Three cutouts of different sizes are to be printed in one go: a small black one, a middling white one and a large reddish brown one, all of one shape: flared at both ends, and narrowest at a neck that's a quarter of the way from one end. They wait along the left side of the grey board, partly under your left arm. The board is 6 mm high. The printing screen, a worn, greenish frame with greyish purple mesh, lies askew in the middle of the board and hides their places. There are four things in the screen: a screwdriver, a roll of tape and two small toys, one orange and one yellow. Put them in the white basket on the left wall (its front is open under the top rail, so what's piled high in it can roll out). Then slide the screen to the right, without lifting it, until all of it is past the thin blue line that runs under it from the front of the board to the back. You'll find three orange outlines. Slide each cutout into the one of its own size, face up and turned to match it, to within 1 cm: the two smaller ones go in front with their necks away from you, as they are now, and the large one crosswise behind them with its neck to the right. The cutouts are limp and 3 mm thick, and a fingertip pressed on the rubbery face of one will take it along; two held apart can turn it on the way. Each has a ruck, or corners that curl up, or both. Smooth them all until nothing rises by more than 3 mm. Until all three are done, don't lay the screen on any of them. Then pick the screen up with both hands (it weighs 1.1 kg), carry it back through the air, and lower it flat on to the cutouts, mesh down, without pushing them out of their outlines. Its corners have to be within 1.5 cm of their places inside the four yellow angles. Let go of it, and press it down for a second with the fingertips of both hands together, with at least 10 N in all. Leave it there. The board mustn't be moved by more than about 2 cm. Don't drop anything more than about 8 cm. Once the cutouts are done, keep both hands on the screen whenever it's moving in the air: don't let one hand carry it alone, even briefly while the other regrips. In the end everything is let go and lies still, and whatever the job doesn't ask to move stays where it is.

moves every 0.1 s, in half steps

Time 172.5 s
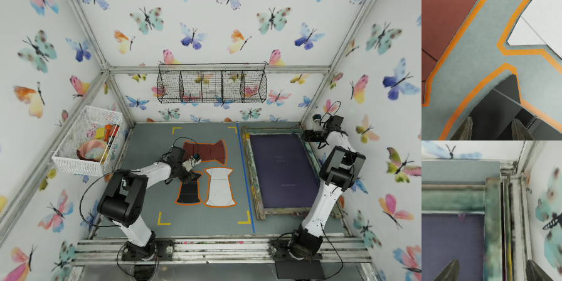C551 R644699419498575567600501502067 L474710361535587534566503425041

L491532482495500504500
L491532480494500505500
L491532480494500505500
L490532478494500505500
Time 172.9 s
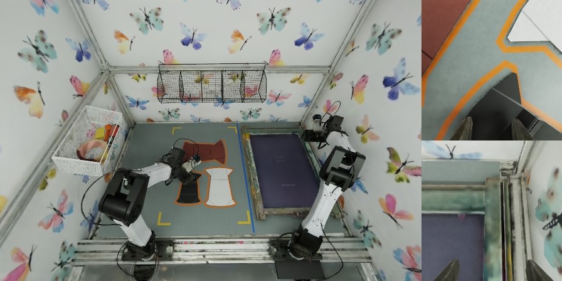C551 R644699419498575567600501502067 L474712360535588533566503425041

L489532476494500505500
L487534477494500505500
L488532479494500505500
L488530479490502502500
